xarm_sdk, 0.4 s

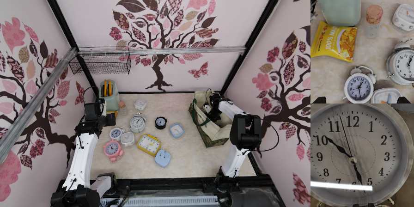R 384 -328 74, 10 -1 -99, 12 -99 2, 10. L 317 332 250, 69 4 -72, 6 -100 0, 70. Camera -116 60 891, 64 -1 -77, -2 -100 -1
right.set_servo_cartesian([383.9, -327.8, 73.6, 178.7, -5.8, 6.9])
right.set_gripper_position(93)
left.set_servo_cartesian([317.3, 332.4, 250.0, -180.0, -43.6, 3.6])
left.set_gripper_position(655)

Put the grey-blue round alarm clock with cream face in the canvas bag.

right.set_servo_cartesian([387.8, -332.2, 84.0, 178.9, -8.4, 5.9])
right.set_gripper_position(0)
left.set_servo_cartesian([317.3, 332.3, 250.1, -180.0, -43.6, 3.6])
left.set_gripper_position(660)
